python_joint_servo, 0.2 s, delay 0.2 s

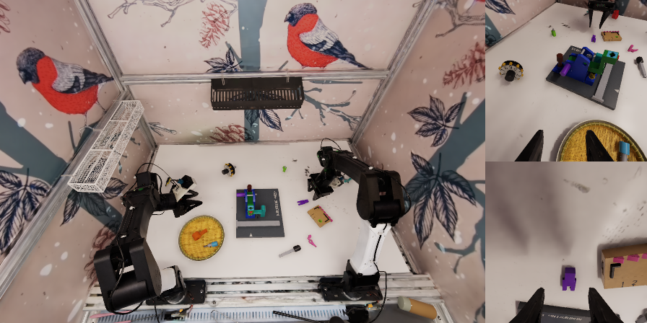R joints 3 116 85 -60 -12 77, 368 -250 52, -5 21 -98, -96 -27 -1, 39. L joints 16 76 52 -50 58 71, 280 239 186, 38 -77 -52, -90 -44 1, 40. Camera -119 63 883, 64 0 -77, -2 -100 -1
right.servo_j([0.054, 2.029, 1.481, -1.040, -0.213, 1.349])
right.gripper.move(0.039)
left.servo_j([0.280, 1.329, 0.909, -0.875, 1.012, 1.247])
left.gripper.move(0.040)

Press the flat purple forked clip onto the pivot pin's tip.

right.servo_j([0.050, 2.010, 1.460, -1.052, -0.254, 1.367])
right.gripper.move(0.038)
left.servo_j([0.280, 1.330, 0.910, -0.884, 1.017, 1.254])
